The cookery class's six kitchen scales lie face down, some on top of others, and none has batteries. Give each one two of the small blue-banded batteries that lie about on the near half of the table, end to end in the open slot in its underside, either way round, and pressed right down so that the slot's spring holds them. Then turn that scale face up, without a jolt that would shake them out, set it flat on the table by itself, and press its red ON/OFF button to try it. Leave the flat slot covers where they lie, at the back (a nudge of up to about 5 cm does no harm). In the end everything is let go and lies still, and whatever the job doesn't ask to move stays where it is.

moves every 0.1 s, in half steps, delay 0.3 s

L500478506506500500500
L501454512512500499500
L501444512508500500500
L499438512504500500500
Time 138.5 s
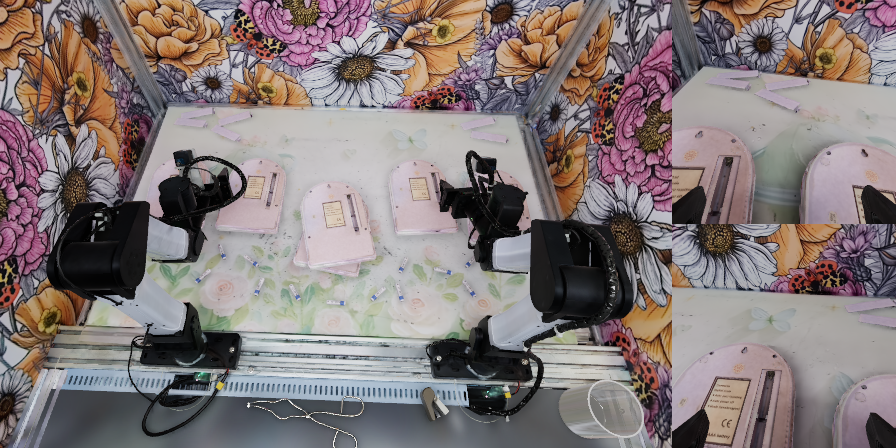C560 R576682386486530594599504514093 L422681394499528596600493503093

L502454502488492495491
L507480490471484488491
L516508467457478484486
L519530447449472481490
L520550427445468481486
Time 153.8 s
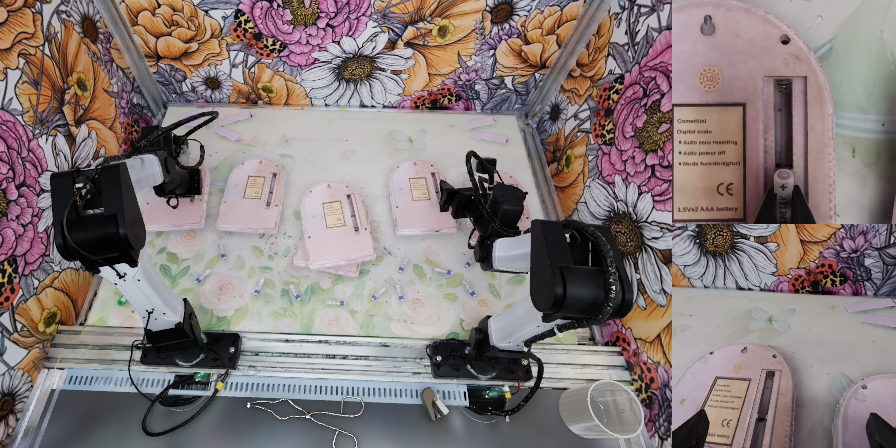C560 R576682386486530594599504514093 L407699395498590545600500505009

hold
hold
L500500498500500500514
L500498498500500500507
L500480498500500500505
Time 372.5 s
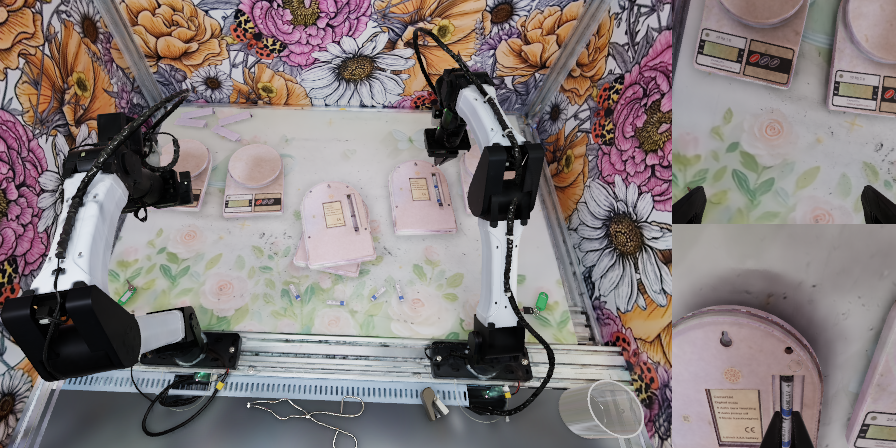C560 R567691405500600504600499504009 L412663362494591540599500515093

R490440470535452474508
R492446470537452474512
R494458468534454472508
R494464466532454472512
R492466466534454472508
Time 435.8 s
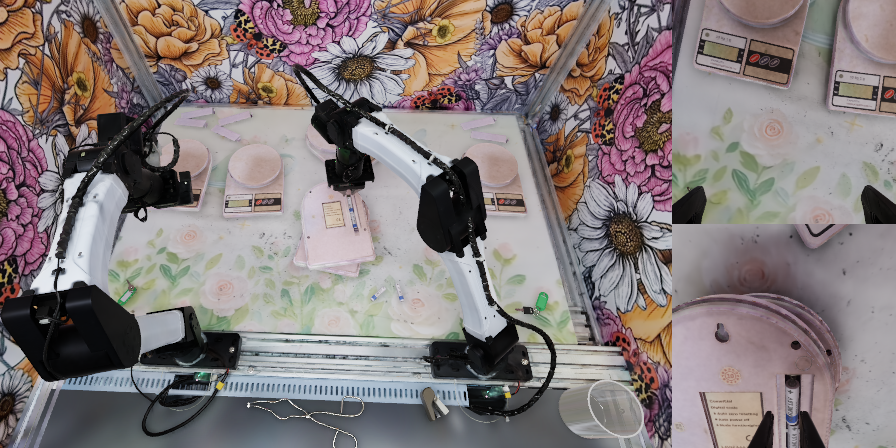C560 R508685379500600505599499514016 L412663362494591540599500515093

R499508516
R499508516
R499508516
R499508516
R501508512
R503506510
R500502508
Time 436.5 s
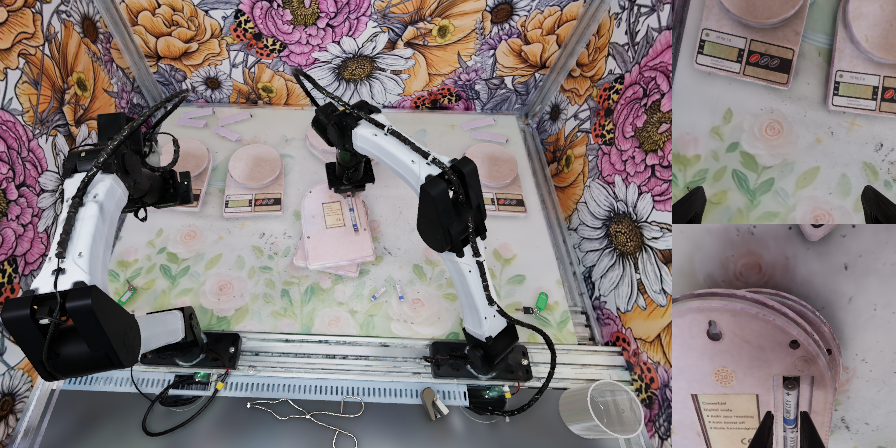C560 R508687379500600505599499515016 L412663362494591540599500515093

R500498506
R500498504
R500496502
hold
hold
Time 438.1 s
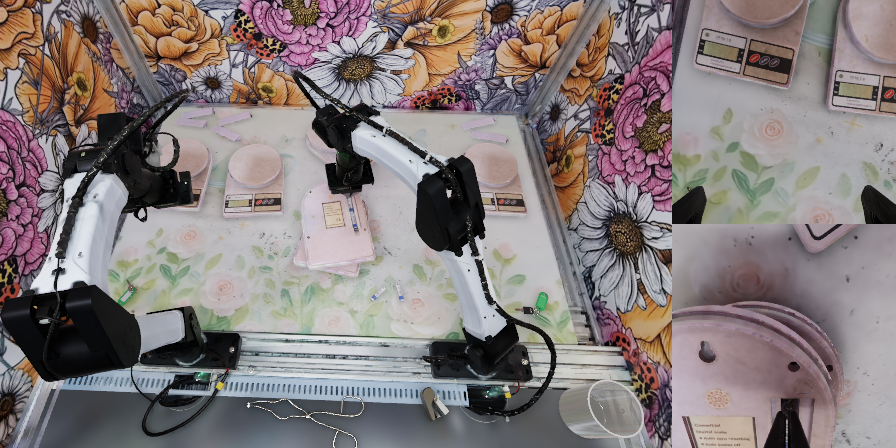C560 R509691380501600505599498515003 L412663362494591540599500515093

R515548473483500491500
R518556467481500489500
R520560465479500489500
R520558465479500489500
R520562461477500487500
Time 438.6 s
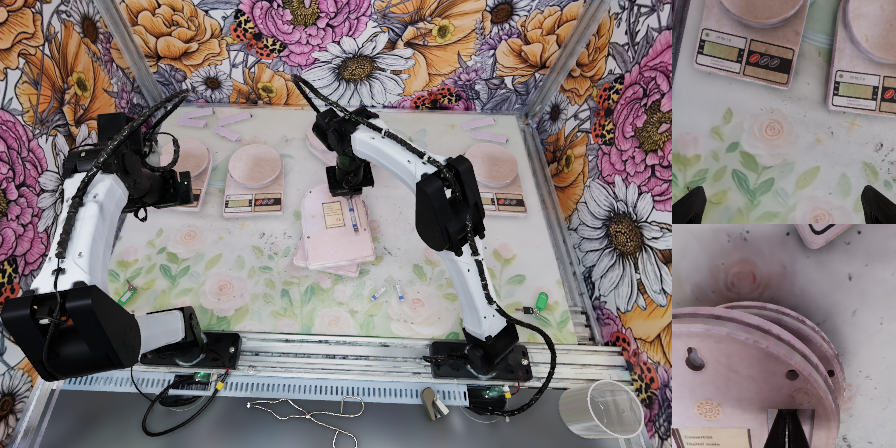C560 R509692380501600505599498515003 L412663362494591540599500515093

R524568457475500487500
R525572452473500485500
R525576451471500484500
R527578448469500484500
R525578451469500484500
R525578451471500486500
R525576451471500486500
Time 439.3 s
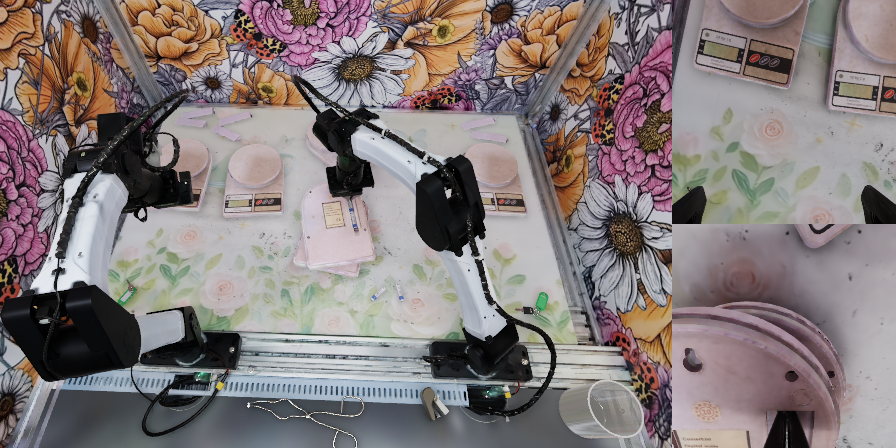C560 R509692380501600506599498515003 L412663362494591540599500515093

R525578451471500484500
R525578451471500484500
R525578451471500484500
R525576451471500484500
R525576451471500484500
R520554463477500489500
R513532475486502493500
R507510486494500498500
R500488496502500502500
R500468494
R502446494
R502428494
R504426492
R509452481501488490509
R513476473507474482509
R514488463513464473514
R505476454519456475509
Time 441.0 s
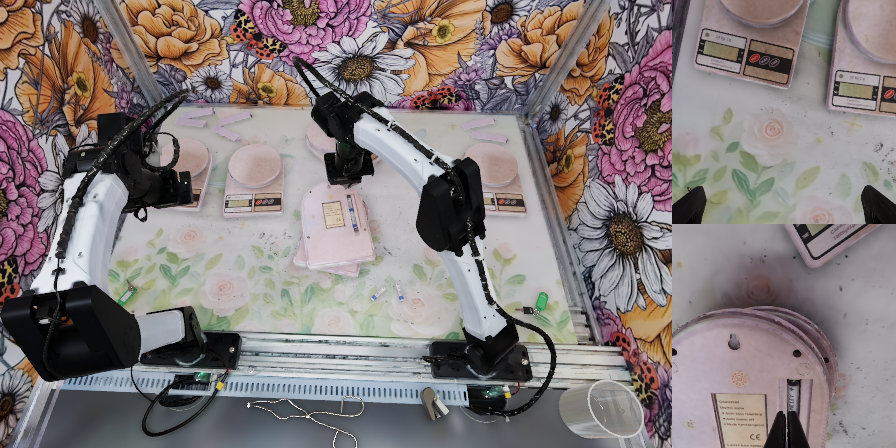C560 R507681382498599510599500515005 L412663362494591540599500515093

R497450450527452478513
R495434450533452484509
R497438448535454484513
R499448446535454482509
R497458446533454482513
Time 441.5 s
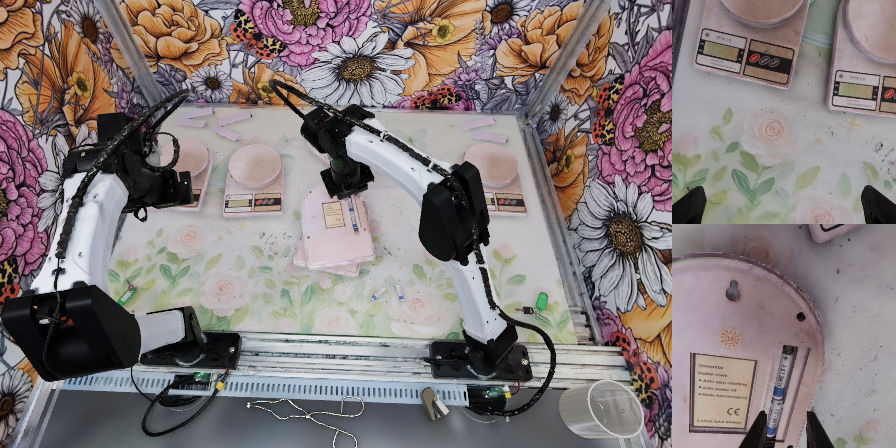C560 R509681374511598516592484537026 L412663362494591540599500515093

R497464448533454482509
R497466448533456482513
R497468448535456482509
R497470446535456482513
R497474446535456482509
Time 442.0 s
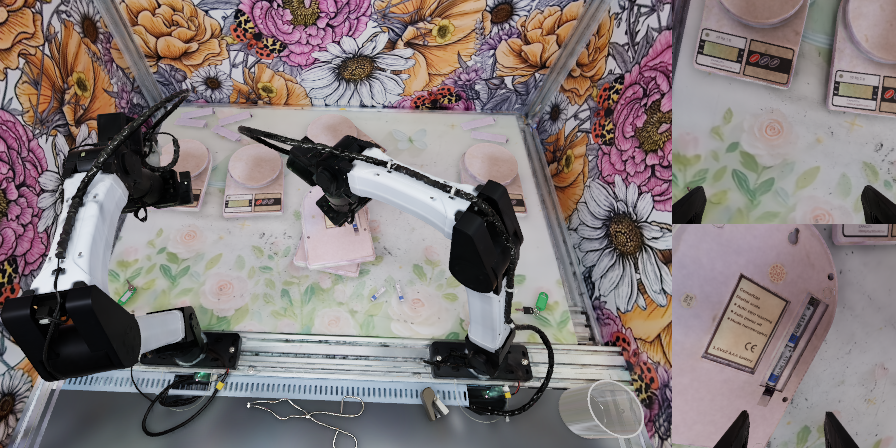C560 R508675361515592535573465559046 L412663362494591540599500515093

R497480448533456484513
R497484448533458484509
R497494450533458484513
R495502452533458484509
R498514458533458484513
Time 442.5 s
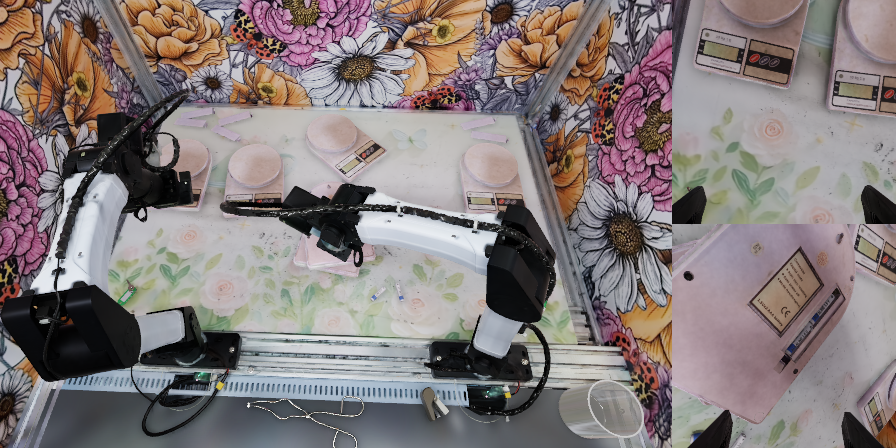C560 R508674347513583554546446571067 L412663362494591540599500515093

R496522466533458486509
R495510484528472494500
R492508496528470494507
R488506503528468496507
R492504500524472497500
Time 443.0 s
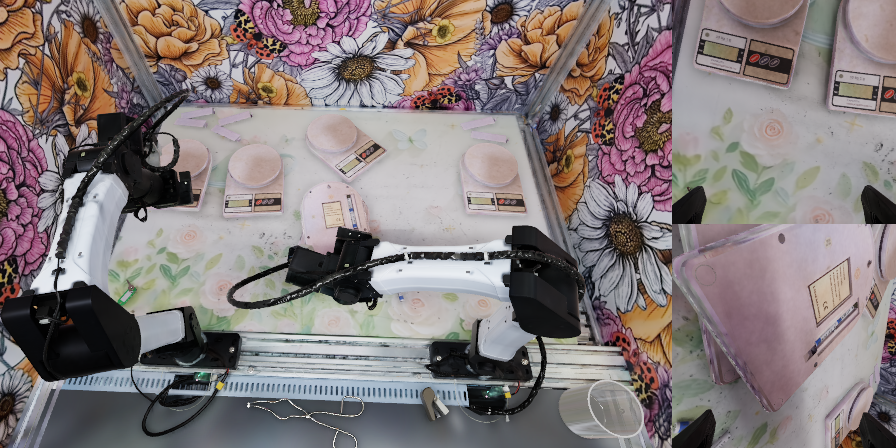C560 R508680336507572569515431571086 L412663362494591540599500515093

R490498501524468495500
R484490505526464495500
R488494509526472497500
R487492515522482503500
R483490517518492507500
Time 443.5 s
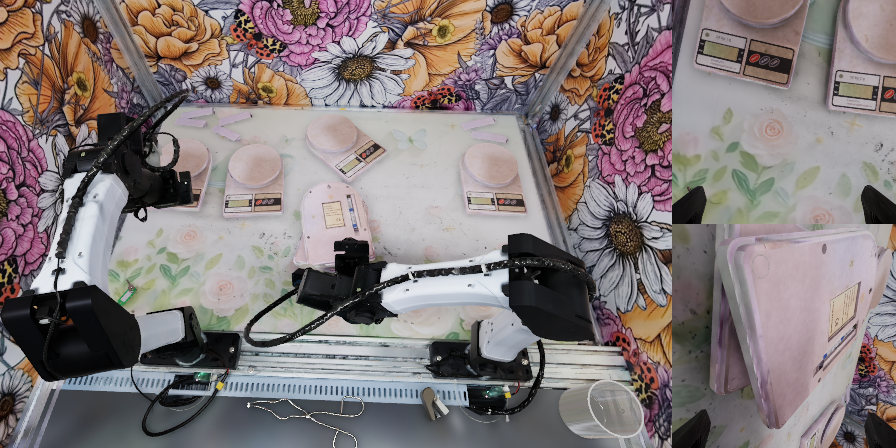C560 R508685336498564577496423564092 L412663362494591540599500515093

R487494517517496509500
R493498518514498507500
R499506518514500505500
R501506518512500503500
R501502512508502504500
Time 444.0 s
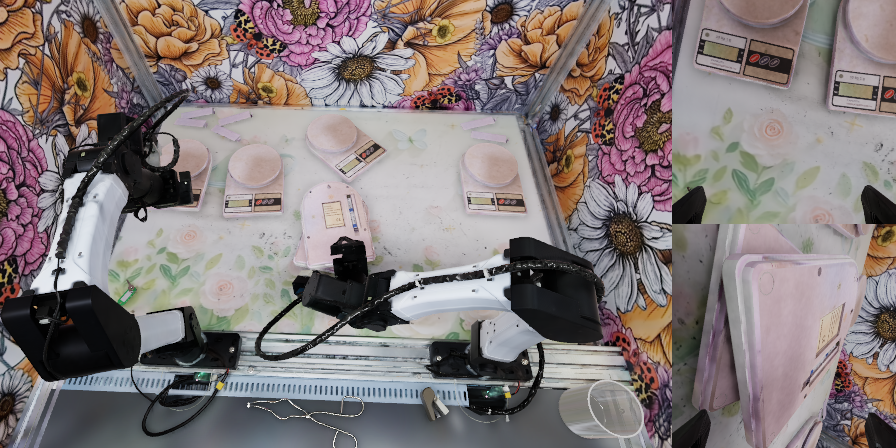C560 R506686338490556582489417555092 L412663362494591540599500515093

R500498508506502506500
R502498504504502504500
R504498504504502504500
R506500504
R506500504
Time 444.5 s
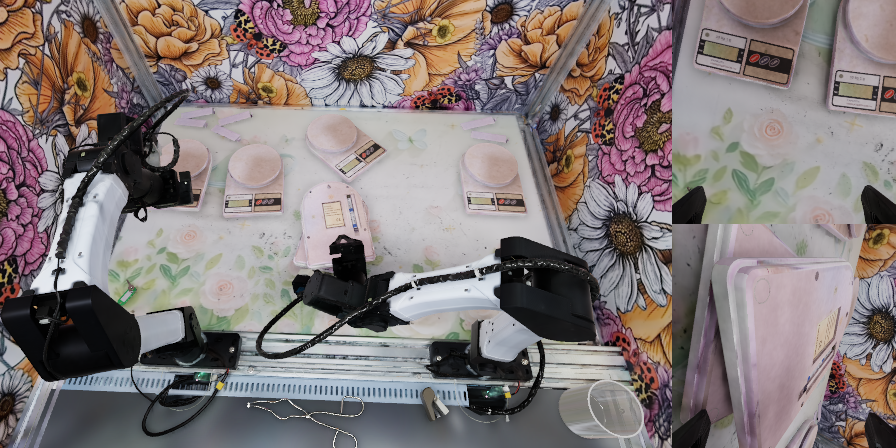C560 R505687340489553584489415552092 L412663362494591540599500515093

R506500502
R504500502
hold
hold
hold
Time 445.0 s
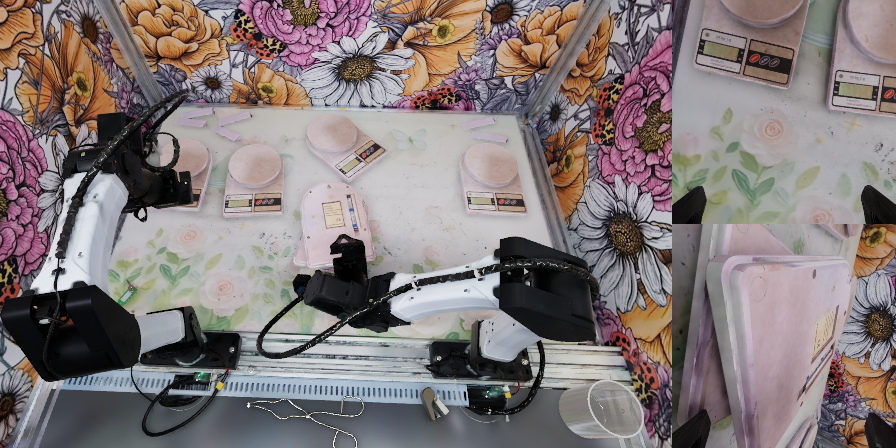C560 R506687340490551585490414551092 L412663362494591540599500515093

R498498504500500502500
R494498508500498504500
R493498512504498504500
R493500514506498504500
R489502515506498506500
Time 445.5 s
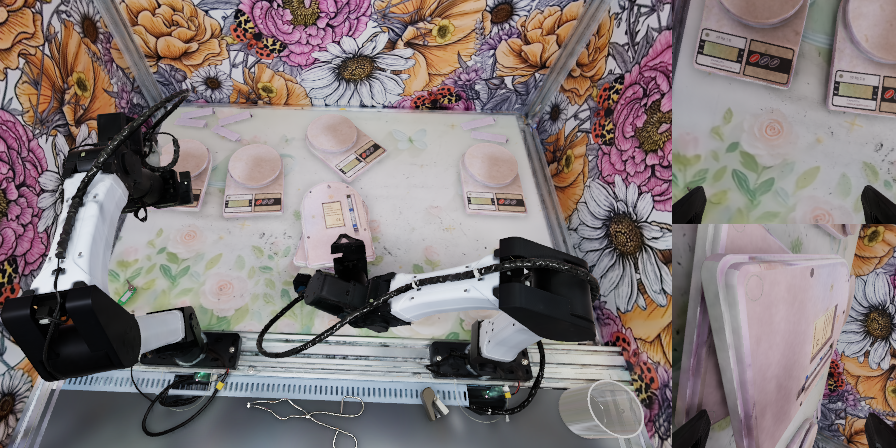C560 R506687341490551586491414550092 L412663362494591540599500515093

R489502515508498504500
R489504517510498503500
R491504517510498503500
R491502519510500501500
R491500519510500501500
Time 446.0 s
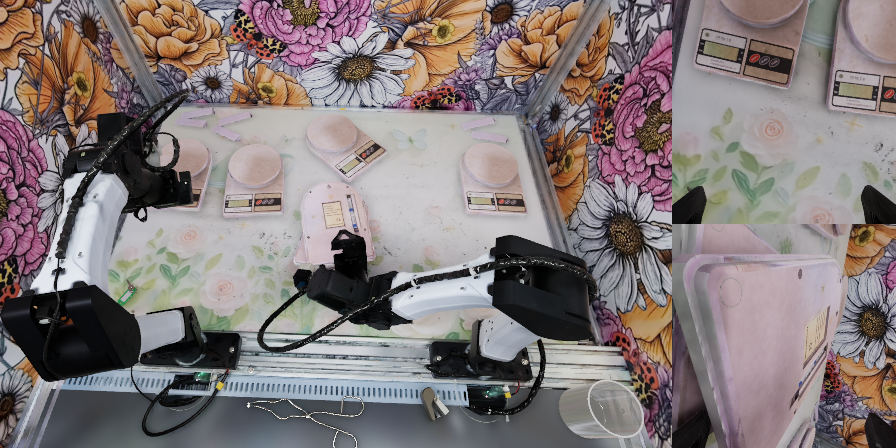C560 R505687343488547587493412547092 L412663362494591540599500515093

R491500517510500501500
R493502516510498501500
R495502514508498502500
R495504512508498500500
R492502508
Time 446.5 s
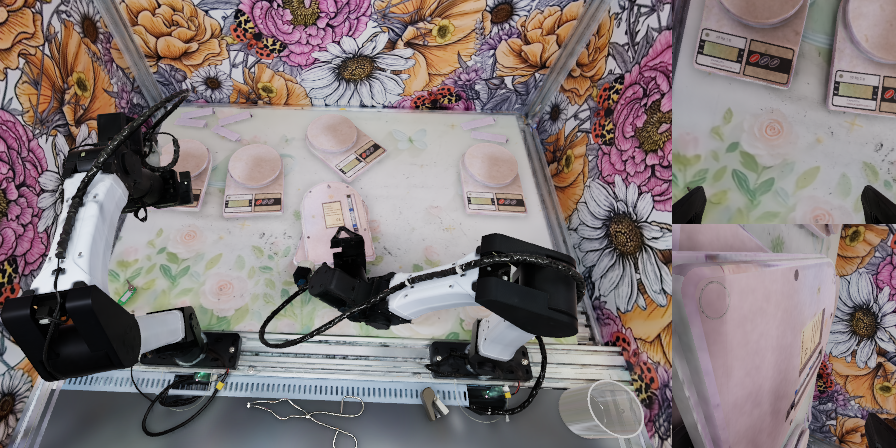C560 R505688347488542590493409542092 L412663362494591540599500515093

R492500504
R494500502
R496500500
R496500500
R496500500
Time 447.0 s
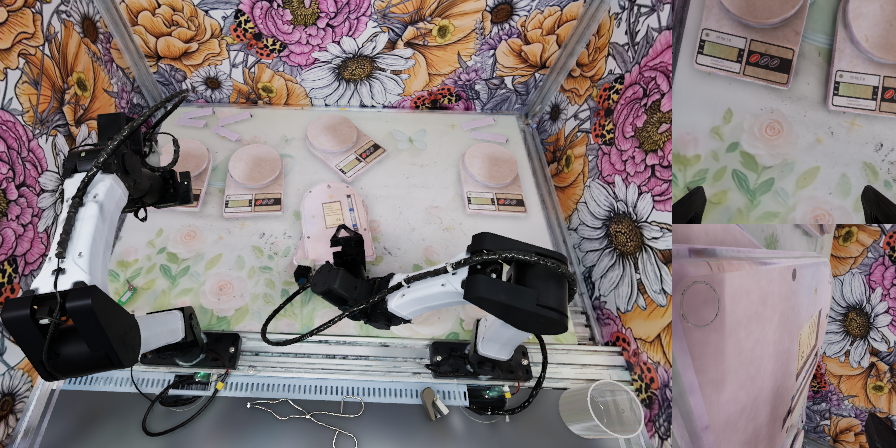C560 R505689348488539591492408538092 L412663362494591540599500515093

R496500500
hold
hold
hold
hold
R498500500500500500460
